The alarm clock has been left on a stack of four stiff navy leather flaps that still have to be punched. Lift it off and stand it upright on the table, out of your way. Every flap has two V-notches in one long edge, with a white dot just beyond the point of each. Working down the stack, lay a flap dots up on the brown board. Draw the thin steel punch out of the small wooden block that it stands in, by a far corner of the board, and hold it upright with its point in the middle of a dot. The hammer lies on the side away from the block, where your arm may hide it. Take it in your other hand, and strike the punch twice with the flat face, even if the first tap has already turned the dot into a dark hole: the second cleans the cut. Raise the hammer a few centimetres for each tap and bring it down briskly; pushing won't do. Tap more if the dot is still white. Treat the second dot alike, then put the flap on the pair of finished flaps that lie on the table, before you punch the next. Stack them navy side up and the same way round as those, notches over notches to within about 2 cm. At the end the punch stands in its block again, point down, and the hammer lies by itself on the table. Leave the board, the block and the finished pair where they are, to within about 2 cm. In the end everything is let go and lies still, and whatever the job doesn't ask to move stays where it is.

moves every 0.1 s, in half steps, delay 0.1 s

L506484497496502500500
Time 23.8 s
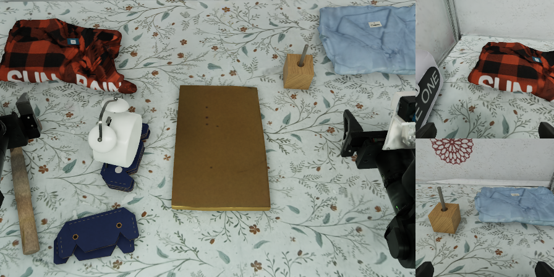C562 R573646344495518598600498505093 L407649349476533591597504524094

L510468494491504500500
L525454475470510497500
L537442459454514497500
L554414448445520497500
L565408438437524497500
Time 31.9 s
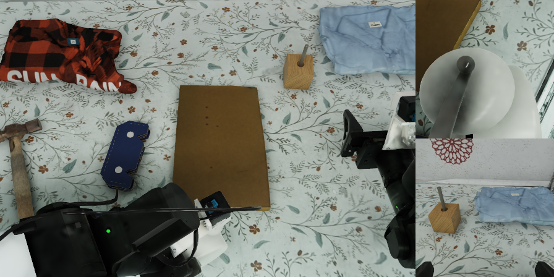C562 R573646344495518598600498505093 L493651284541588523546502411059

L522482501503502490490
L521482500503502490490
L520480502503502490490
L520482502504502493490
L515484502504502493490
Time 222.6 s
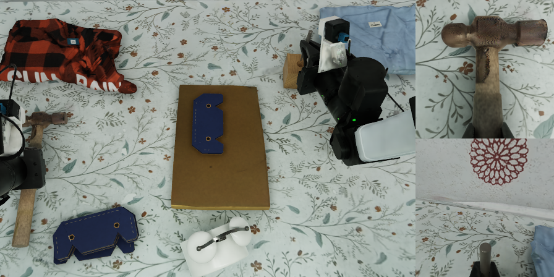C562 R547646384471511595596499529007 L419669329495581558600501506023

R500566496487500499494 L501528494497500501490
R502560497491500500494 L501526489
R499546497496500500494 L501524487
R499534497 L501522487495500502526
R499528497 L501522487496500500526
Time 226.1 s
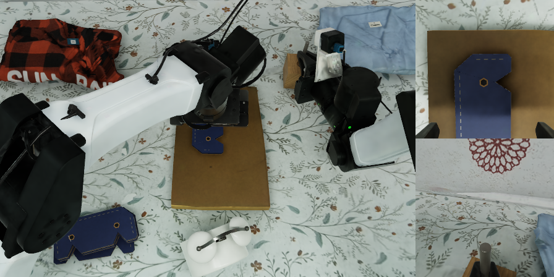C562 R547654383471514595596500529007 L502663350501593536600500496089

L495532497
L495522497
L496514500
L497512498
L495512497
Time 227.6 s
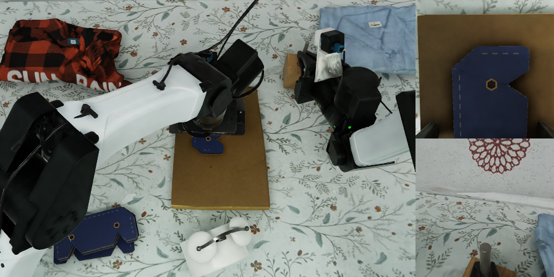C562 R547654383471514595596500529007 L501669349498594534600503497089

L503494502
L503496502
L502496501
hold
hold
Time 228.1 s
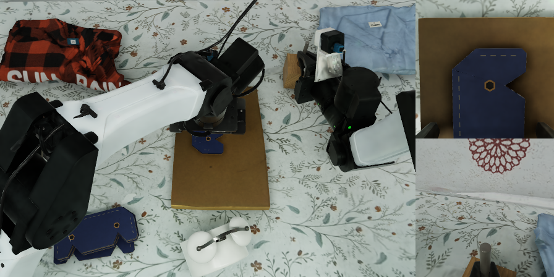C562 R547654383471514595596500529007 L501668349499594535600503497089

hold
R501502498500500500529 L500500500500500500460
R501502498500500500529 L500502500500500500460
R500500500503500499521 L500502500500500500469
R498488499 L500502500500500500481
R497464501509500500500 L500502500500500500481
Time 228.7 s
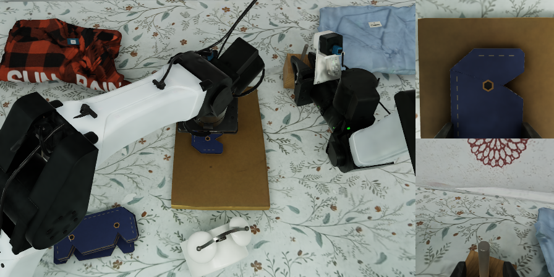C562 R547656383472516595596500529034 L501668349499594535600502497060

R497442501512500502500 L500502500500500500481
R500426496512500502500 L503484504501500498490
R503410490512498502500 L504466505504500497490
R509406464513498501500 L508436507506500494490
R513416439512498502500 L508414507508500493490
R522432419509496500508 L492412486508518493490
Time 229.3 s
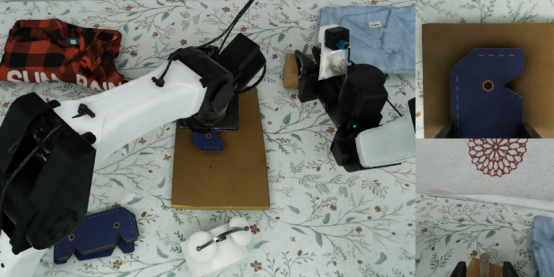C562 R548649380472514595596500528034 L502665350499594535600502497060

R530434418509496500508 L474416465507536495490
R541428422509492500530 L445432426506566497490
R547426423509490500526 L433444406507588495490
R550432434509492500533 L421460394508598493490
R546440443507492499520 L423466395508602490490
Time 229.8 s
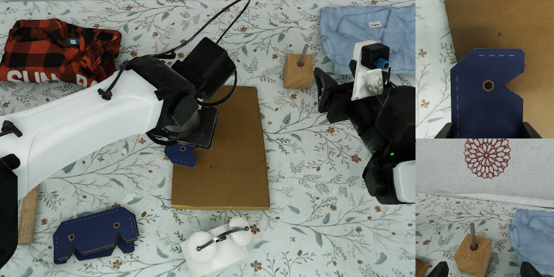C562 R559641364474514596597501526071 L489657336506594532596504471060

R527466460504492497517 L430468399511604488490
R515490474499492497507 L433472399511604488490
R499500486499492497500 L431476390509606489490
R490496490499492497500 L427482381506606490490
R488488493503492499500 L421484383507598492490
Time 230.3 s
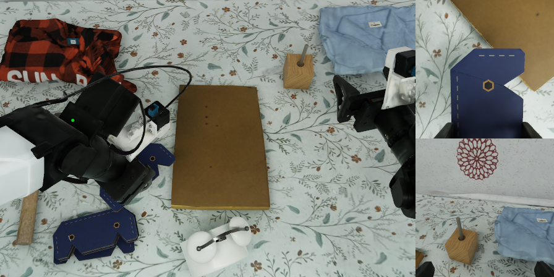C562 R567638358475515596597501525092 L468654314523594525567503425060

R490486494504492497500 L416488384506590494490
R491482495505492498500 L438502406504570493490
R491482495505494498500 L461518426499552493490
R491482495505494498500 L492540449493538492490
R495484497505496498500 L507552472493526492490
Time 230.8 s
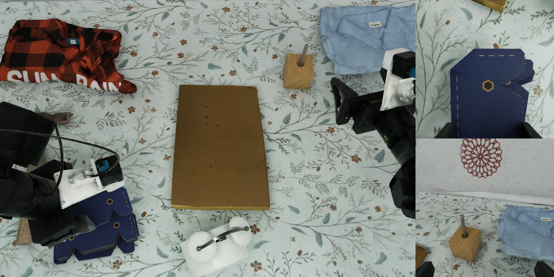C562 R566638358473515595596501527092 L451654299530594516535505406060

R499490497 L514544483494518490490
R498496499 L517534491497512489490
L518514496500508488490
L519504499502508488490
L517500498502506488490
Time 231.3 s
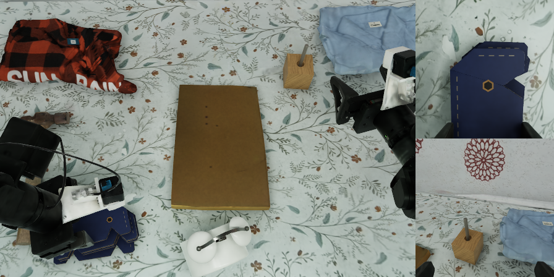C562 R565636357471514595596500529092 L450662296529595510529501404060

L516500495500506488490
L516502493500506488490
L516502493500506488490
L513500493499506490490
L511498497501504494490
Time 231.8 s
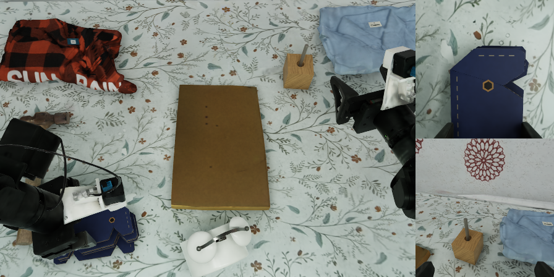C562 R565636357471514595596500529092 L451662295532594509527500404060

L506496501
hold
hold
hold
hold
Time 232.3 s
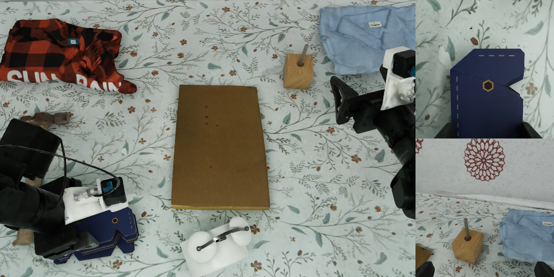C562 R565636357471514595596500529092 L452662295535593509526500403060

L500504500
L500508500503500499490
L498512499
L497514496500500500490
L500508500500500500518
L499504502500500500518
L501502503500500500515
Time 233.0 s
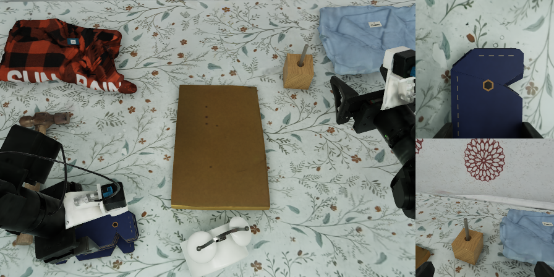C562 R565636357471514595596500529092 L452664294535593509526500403069

hold
L500488504503500499500
L501474507505500498500
L499456502503498499500
L497440496
